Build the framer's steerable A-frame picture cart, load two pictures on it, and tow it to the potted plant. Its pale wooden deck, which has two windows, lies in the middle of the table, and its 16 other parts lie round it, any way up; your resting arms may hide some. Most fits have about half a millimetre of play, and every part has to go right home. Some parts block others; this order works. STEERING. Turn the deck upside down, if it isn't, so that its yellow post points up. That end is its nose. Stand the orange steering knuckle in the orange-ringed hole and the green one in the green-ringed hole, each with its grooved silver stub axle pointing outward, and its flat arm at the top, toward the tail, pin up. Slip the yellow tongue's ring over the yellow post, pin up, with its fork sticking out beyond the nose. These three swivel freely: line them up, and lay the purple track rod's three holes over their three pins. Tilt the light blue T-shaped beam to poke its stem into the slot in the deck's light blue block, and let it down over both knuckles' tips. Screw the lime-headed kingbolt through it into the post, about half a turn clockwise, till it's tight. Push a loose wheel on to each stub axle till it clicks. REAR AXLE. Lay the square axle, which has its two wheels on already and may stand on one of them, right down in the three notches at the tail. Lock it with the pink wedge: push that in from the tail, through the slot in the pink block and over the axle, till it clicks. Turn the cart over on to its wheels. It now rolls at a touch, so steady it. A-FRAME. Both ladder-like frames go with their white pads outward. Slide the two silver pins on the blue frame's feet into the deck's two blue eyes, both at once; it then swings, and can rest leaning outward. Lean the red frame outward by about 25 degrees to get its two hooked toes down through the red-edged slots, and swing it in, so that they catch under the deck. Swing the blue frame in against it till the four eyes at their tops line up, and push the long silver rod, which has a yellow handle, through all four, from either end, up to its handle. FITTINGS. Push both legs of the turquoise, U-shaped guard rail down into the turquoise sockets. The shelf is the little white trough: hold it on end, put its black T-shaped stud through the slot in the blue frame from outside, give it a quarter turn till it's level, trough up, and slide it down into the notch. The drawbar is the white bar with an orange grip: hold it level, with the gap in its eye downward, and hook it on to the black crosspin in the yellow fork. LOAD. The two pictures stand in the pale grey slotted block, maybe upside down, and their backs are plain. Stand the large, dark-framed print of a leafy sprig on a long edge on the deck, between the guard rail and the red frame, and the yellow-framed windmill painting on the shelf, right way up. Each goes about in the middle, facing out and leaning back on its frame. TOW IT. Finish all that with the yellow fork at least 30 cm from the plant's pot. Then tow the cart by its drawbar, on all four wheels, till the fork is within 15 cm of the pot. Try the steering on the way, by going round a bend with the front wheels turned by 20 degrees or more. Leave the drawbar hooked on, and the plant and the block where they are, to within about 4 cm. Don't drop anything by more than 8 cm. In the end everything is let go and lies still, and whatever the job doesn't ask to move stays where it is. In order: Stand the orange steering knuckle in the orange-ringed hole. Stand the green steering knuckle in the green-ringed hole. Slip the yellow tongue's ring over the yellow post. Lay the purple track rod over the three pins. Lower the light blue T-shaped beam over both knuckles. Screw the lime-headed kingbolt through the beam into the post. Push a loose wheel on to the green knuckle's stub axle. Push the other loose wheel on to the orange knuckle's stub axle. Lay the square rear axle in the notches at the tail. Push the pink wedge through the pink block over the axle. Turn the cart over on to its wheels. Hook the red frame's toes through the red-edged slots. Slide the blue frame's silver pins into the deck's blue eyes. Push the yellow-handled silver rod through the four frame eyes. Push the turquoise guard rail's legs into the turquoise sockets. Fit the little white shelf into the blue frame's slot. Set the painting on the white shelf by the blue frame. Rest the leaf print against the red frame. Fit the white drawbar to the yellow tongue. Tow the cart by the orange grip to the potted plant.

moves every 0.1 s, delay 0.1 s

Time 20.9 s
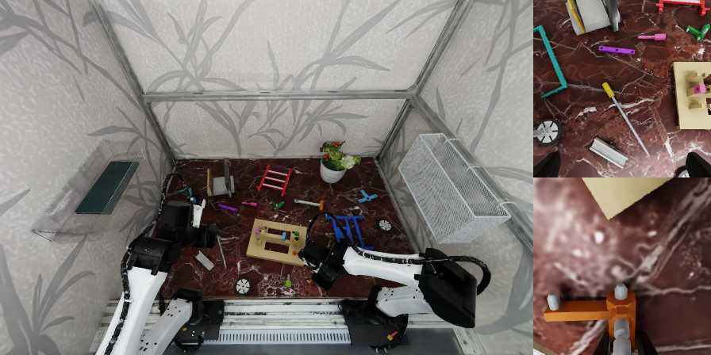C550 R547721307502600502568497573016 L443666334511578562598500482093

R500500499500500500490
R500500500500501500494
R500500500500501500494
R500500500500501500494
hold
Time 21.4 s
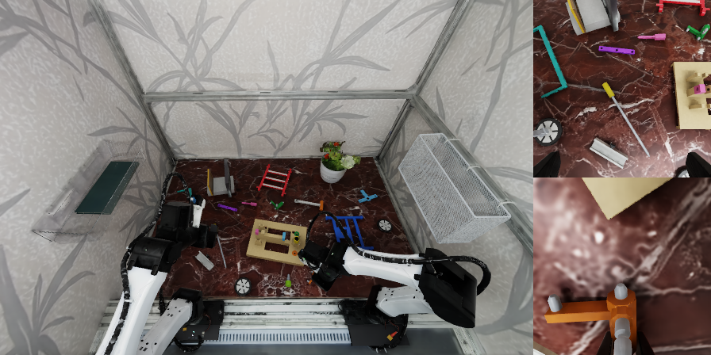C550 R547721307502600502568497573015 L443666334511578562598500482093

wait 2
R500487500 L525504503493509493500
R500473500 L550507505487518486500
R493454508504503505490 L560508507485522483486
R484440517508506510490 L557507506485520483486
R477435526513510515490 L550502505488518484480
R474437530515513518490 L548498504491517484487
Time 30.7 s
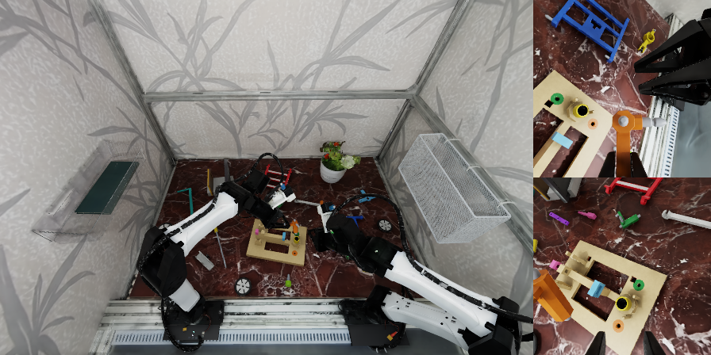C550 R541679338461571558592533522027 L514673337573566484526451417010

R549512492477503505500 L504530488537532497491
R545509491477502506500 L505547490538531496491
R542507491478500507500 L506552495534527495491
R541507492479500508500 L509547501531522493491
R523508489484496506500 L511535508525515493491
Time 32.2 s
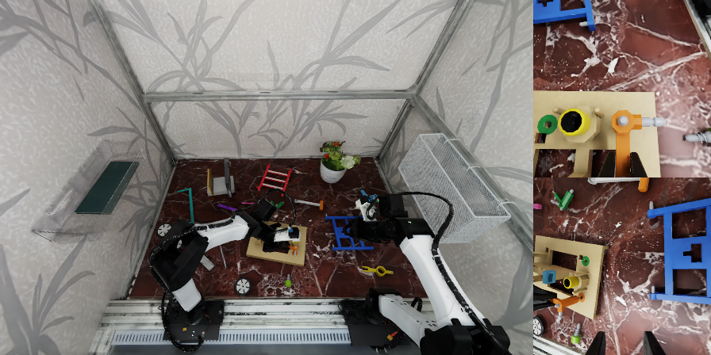C550 R567682338459583537589545497027 L516705333569571486482498402010

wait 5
L499501501
L499502501
L499503501
L498504501
L499504502
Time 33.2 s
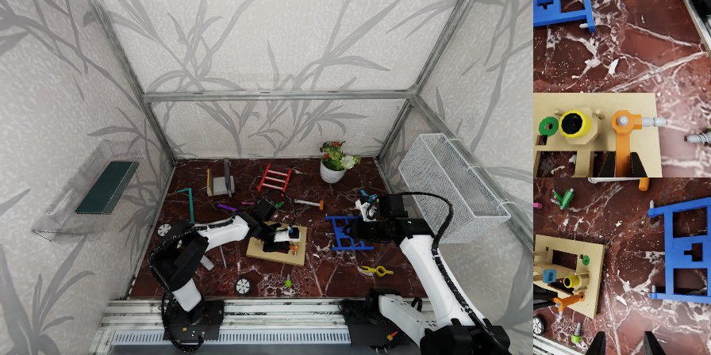C550 R567682338459583536589546497027 L516705333569571487482500402010

L499503502
L499502502
L499503501
L499504501
L499506501
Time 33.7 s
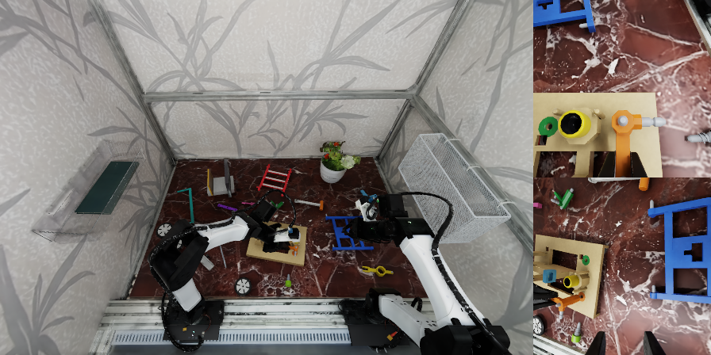C550 R567682338459583536589546497027 L516705333570571487481500402010

L499507501
L499508501
L499506501
L500504501
L500503500
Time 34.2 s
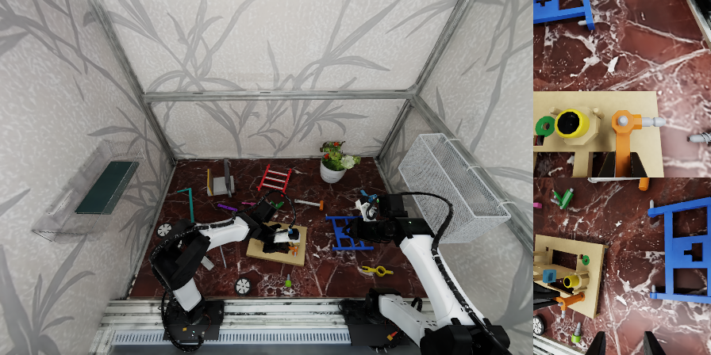C550 R567682338459583536589546497027 L516706333570571487481500402010

L499503500
L499503500
L499503500
L500502500
hold
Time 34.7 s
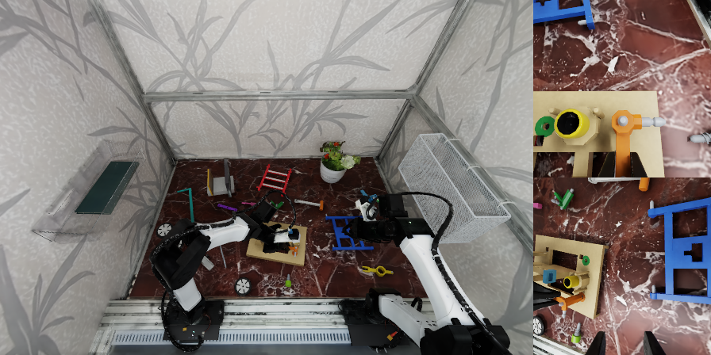C550 R567682338459583537589546497027 L516707333570571487481500402010

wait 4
L501501499500500499491
L503501497
L502501499
L500501502
L498501503
L498501502
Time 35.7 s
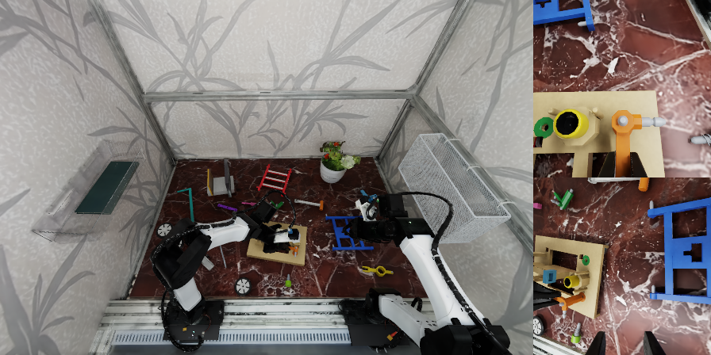C550 R567682338459583537589545497027 L517707333570570486481500402010

L497501501
L497501500
L497501498
L498499496
L499498496
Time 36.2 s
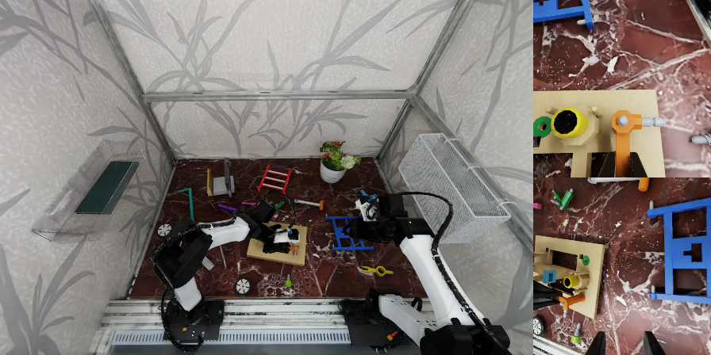C550 R567682338459583537589545497027 L516708333570570486481499402010

L500497495
L500497497
L501497498
L500496500
L499496502
L499496502
L498496501
L499496500
L499496500
L499496500
L499496500
L499496500
L499496500
L499496500
L500496500
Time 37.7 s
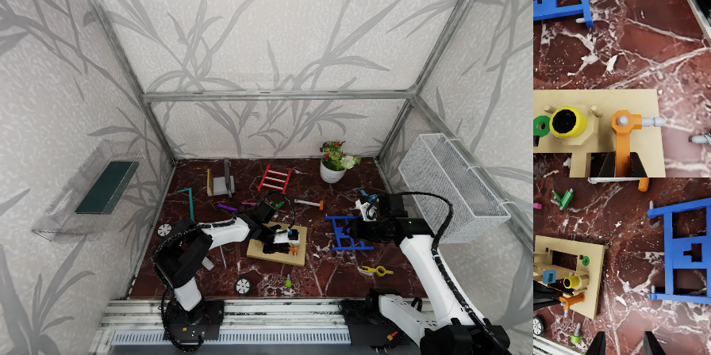C550 R567682338459583537589545497027 L516708333570570486481499402010

L500496501
L500496501
L501496501
L501496502
L502497502
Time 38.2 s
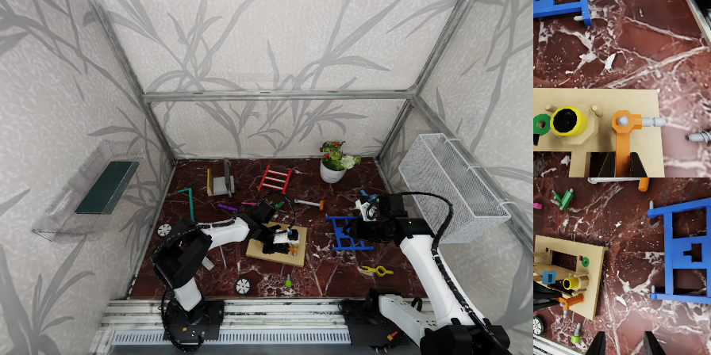C550 R567682338459583537589545497027 L516708332569571485481498402010

L502497502
L502497502
L502498502
L502498502
L502498502
L502498502
L502499502
L502499502
L502499502
L502499502
L501499502
L501499501
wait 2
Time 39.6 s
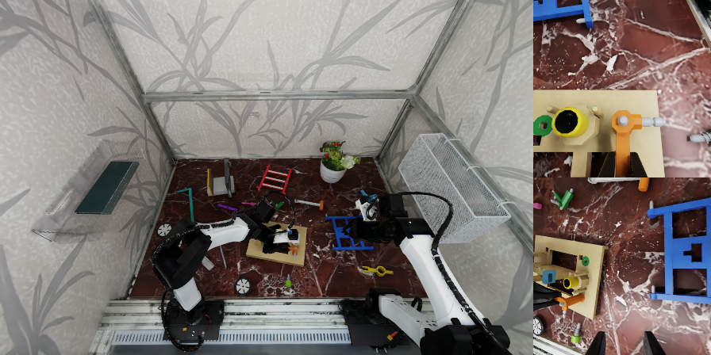C550 R567682338459583537589545497027 L516707333570570486481499402010

hold
L500502500
L500504500
L500506500
L499508499
L499509498
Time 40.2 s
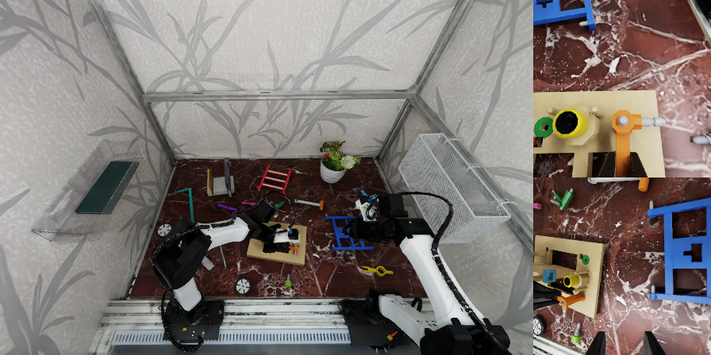C550 R567682338459583537589545497027 L517707333571570487481501402010

L498509497
L497510496497500502491
L496511496497500503491
L495512494496500503491
L495512494496500503491
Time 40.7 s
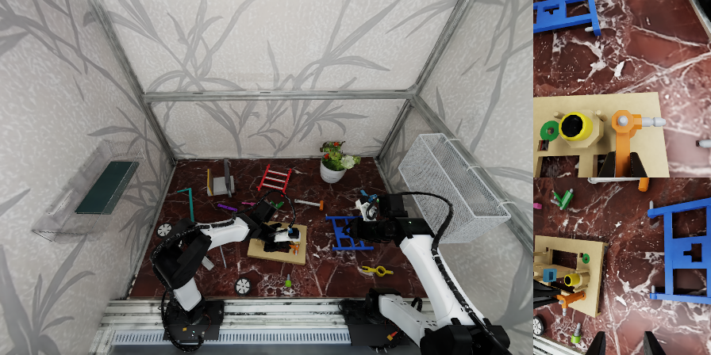C550 R567682338459583537589545497027 L517706334572569489481503402010

L495512494496500503491
L495512494496500503491
L495511494496500503491
L495510494496500503491
L495510494496500503491
L500500500500500500491
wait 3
L498501496498500502491
L497501492497500504491
L496501495497500504491
L495501498497499504491
L495500499498499504491
L494500499498499504491
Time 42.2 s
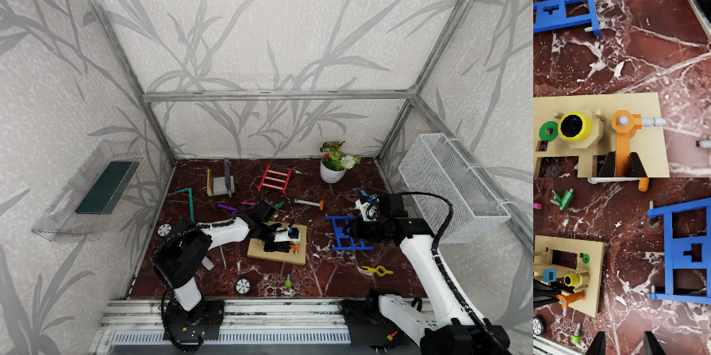C550 R567682338459583537589545497027 L517707334572568488481503402010

L493500498498499504491
L492500497498499503491
L494501494498500504491
L494501492497500504491
L495500491497500504491
L496501492498500504491
L497501493498500504491
L498501493498500503491
L497500495498500503491
L496500498498499503491
L495500497498499503491
L494500497498499503491
L494501497498499503491
L495501497498500503491
L495501496498500503491
L495500496498500504491
L495500496498500503491
L495500496498500503491
L496500497498499503491
L496500497
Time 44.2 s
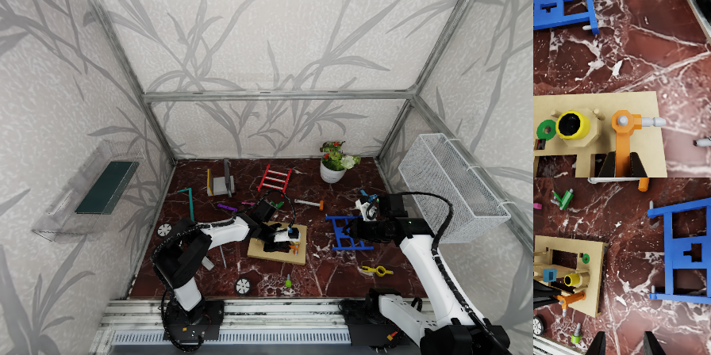C550 R567682338459583537589545497027 L517707334571569487481500402010

L498499499
hold
hold
hold
hold
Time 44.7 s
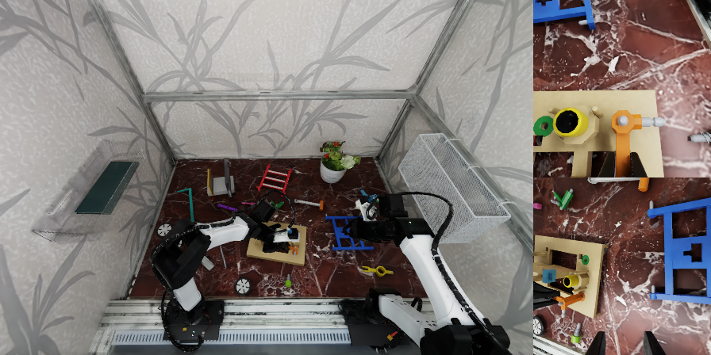C550 R567682338459583537589545497027 L516707333570570486482499402010

hold
L500502502
L501504502
L501506502
L501509502
L501509502
L501508502
L501509501
L501509501
L501508501
L501508502
L501508501
L502504501
L500500500
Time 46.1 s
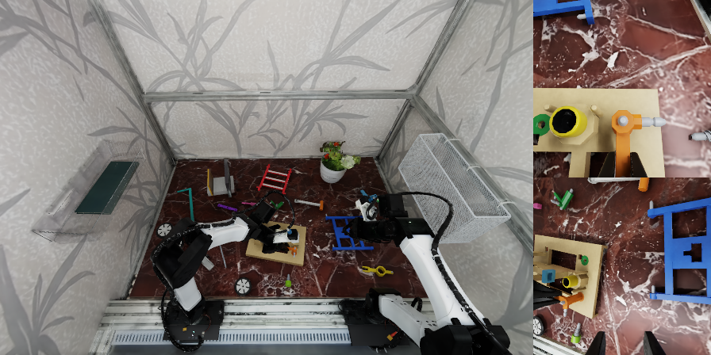C550 R567682338459583537589545497027 L515708333569571486482499402010

hold
L500499500
L499498500
L499498500
L500498499
L500498499500500500491
L500499499500500500514
L500498500500500500510
L500498500500500500508
L505493502501501497500
L507491503502501496500
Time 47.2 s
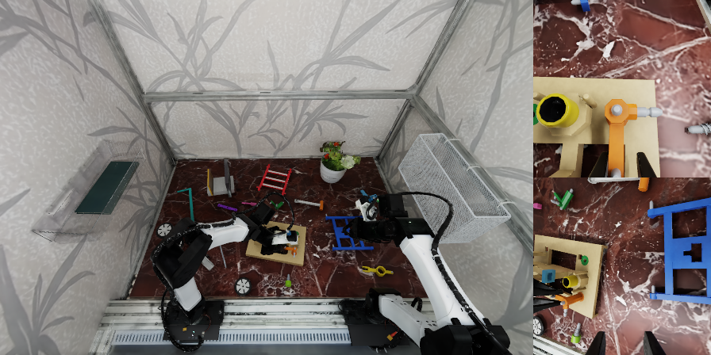C550 R567682338459583537589545497027 L514710332567573486483496402020

L507491503502501496500
L506491504502501496500
L506491504502501496500
L499485504502501496500
L493479504501501497500
L486473504501502497500
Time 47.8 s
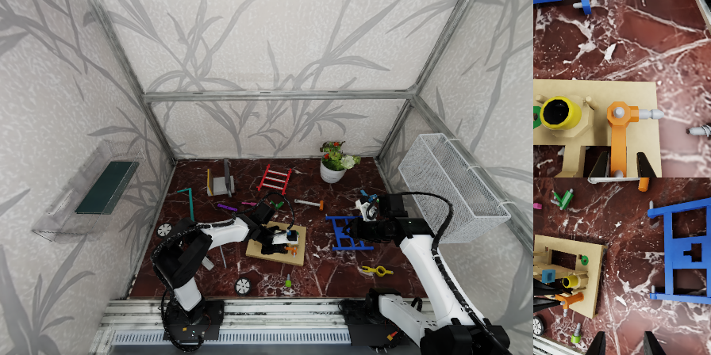C550 R567682338459583537589545497027 L514709333568572486483497401020

L481468505501502498500
L479463502
L479461498
L482463515496492505500
L485467533493482511500
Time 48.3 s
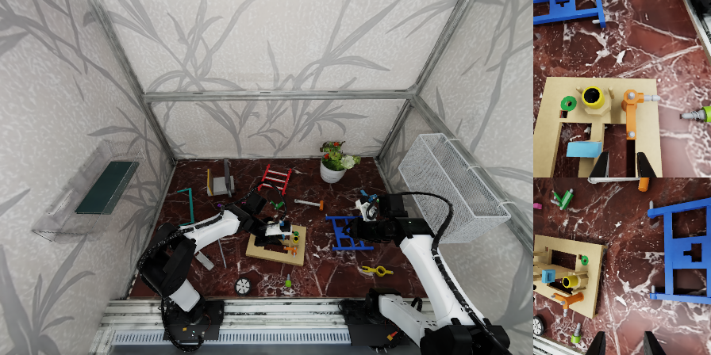C550 R567682338459583537589545497027 L508695337569571489485500401020

L488481550491473516500
L488499558488467521500
L485519559484463524508
L483527559484461525508
L481528559486462525511
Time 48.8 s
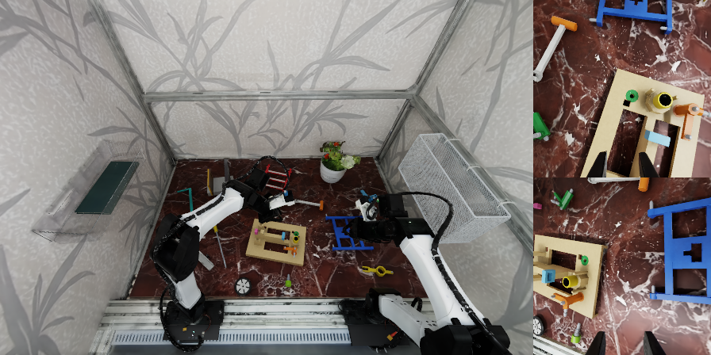C550 R567682338459583537589545497027 L509689361557582505521491403027

L481528557487462524507
L481534557488462524507
L479542556488462524500
L479535536490472519500
L478524515492482514500
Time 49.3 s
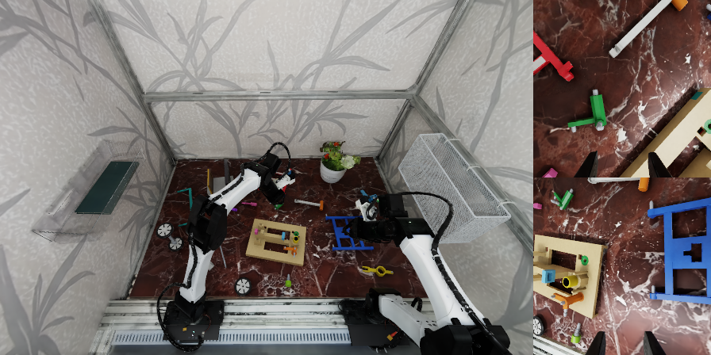C550 R567682338459583537589545497027 L509698383536592514557490419036

L479511498494490510500
L486502498498494507500
L489502500499496505500
L490503500499497505500
L492502500500498504500
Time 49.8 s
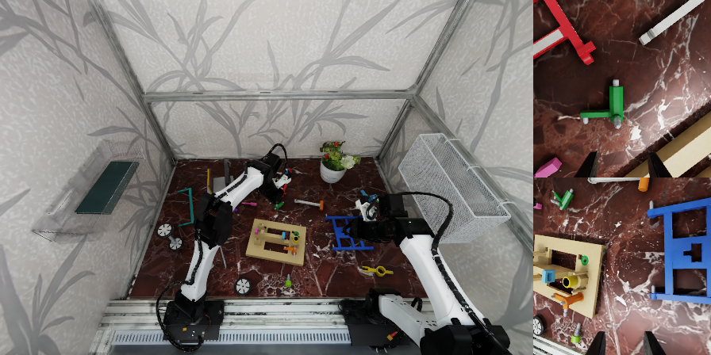C550 R567682338459583537589545497027 L505702385527596512567491426036

L495501501
L497501501
hold
hold
hold
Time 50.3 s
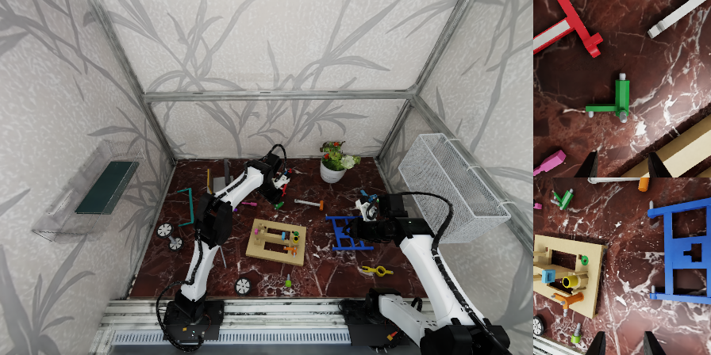C550 R567682338459583537589545497027 L503702385524596513568493427036

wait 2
L504511500
L507519501
L508521500
L508525500499501501500
L507527500
L506526500
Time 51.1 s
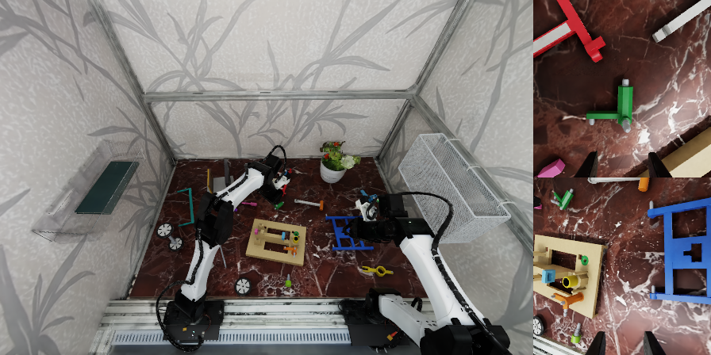C550 R567682338459583537589545497027 L504706386524596514569493428036

L507524498
L506520497
L507519497
L507519497
L507519497
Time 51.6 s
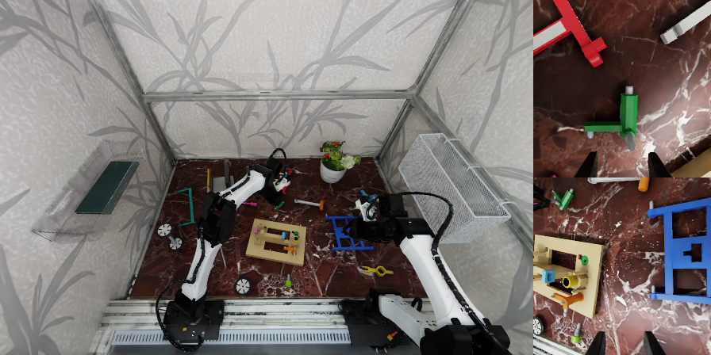C550 R567682338459583537589545497027 L505710387524596514569493428036

L506519496499501502492
L506518495499501502492
L505516494499501501489
L504514494499501501493
L503513495
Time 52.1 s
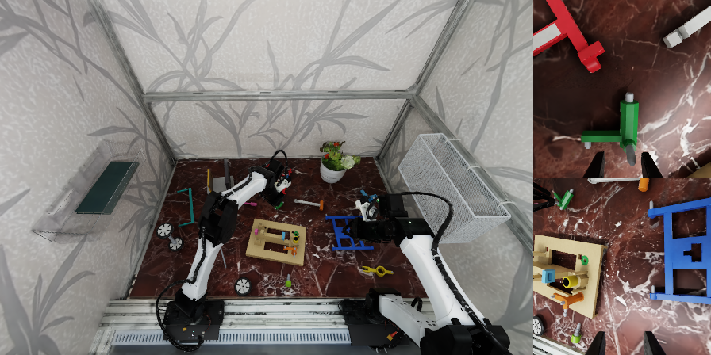C550 R567682338459583537589545497027 L505713387523596514569494428023

L504510496
L504509496
L504509495
L503509495
L502508496
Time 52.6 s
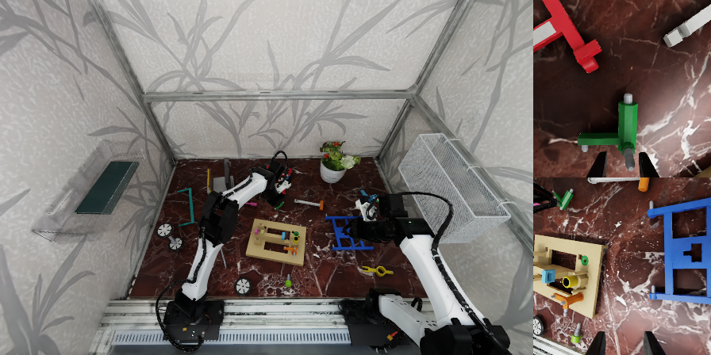C550 R567682338459583537589545497027 L506714387523596514568494427023

L501505498
hold
hold
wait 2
L500499500500500500492
L500499500500500500492
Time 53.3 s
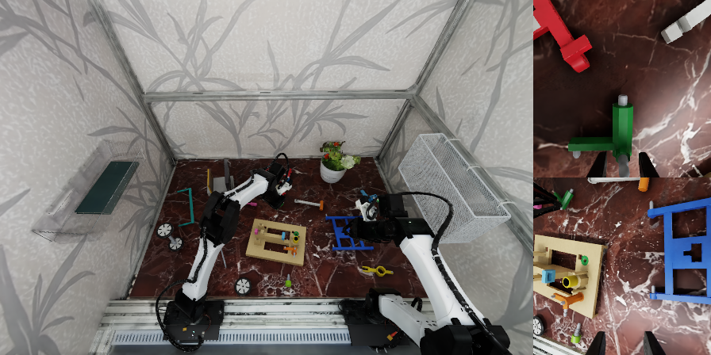C550 R567682338459583537589545497027 L507715386523596513568494427019

L500499500500500500487
L500499500500500500489
L500499500500500500492
L500499500500500500494
L500499500500500500495
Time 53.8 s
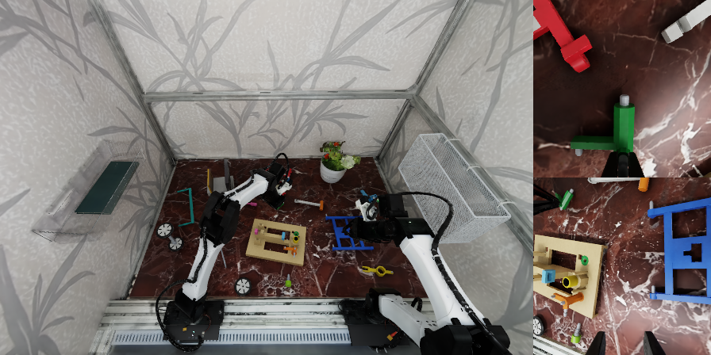C550 R567682338459583537589545497027 L507715386523596513568494427006

L500499500500500500495
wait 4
R496501489503491490500 L500485499
R493502478507483480500 L500472498499499500494
R488502471509476473500 L501456485492491498494
R489504471510475469500 L503445471485482496494
R492508476508477467500 L502446454477474494494
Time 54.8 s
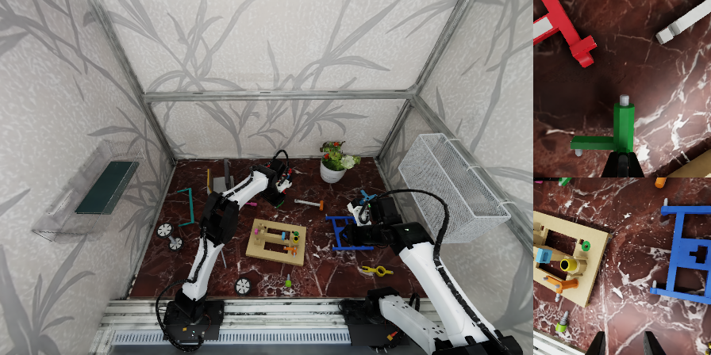C550 R562681333465586537594531517027 L506709385522597511572492431006

R493509481508479467500 L502446443473470493494
R493507485510480467500 L502446439471467492494
R492503489512481468500 L503444440471466491494
R488500492513481467500 L505447441471465490494
R486498495515481468500 L505453440471464490494
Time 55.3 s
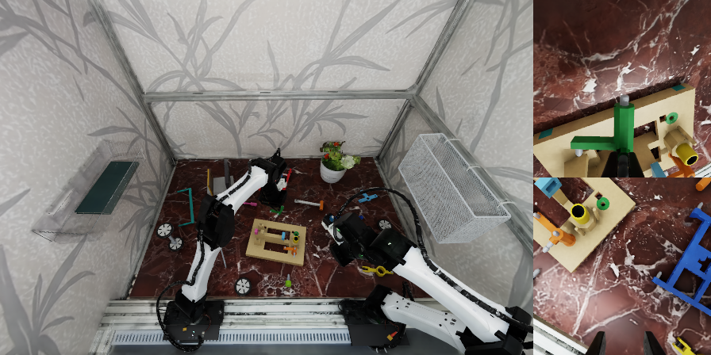C550 R552684322484592536584493554027 L507695368526596490590472467006

R483497498516480467500 L505462438469464491494
R481497499517479467500 L506467439469464491494
R478494502517478468500 L508473442469464490494
R475493503517477468500 L510477445470464490494
R473493505517475467500 L511479464480474491494
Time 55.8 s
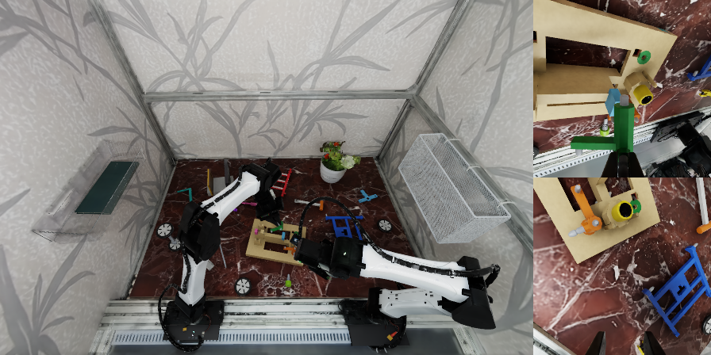C550 R537686318508587549547454575027 L507687343542586470590465526006

R470493506517473466500 L512481483489484492494
R468492508517472465500 L511483497496492492494
R466490510517471465500 L507487498498496494494
R462490512516470464500 L504488496498498495494
R460490513516469463500 L502489495499499496494
